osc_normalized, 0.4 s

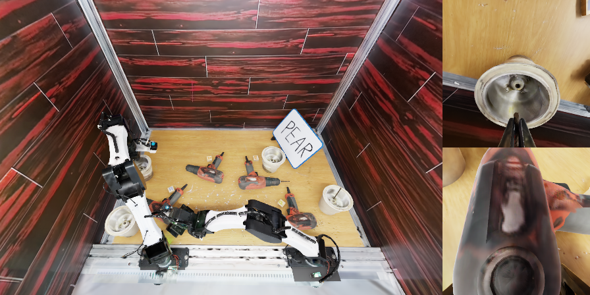R 159 288 14, 35 64 -69, 88 -48 1, 83. L 401 476 161, 7 2 -100, -97 -22 -7, 3. Camera -134 62 897, 63 0 -78, 0 -100 -1

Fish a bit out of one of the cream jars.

[-0.057, -0.120, 0.132, -0.012, 0.007, 0.000, -0.78, 0.000, 0.000, 0.000, 0.000, 0.000, 0.000, 1.00]
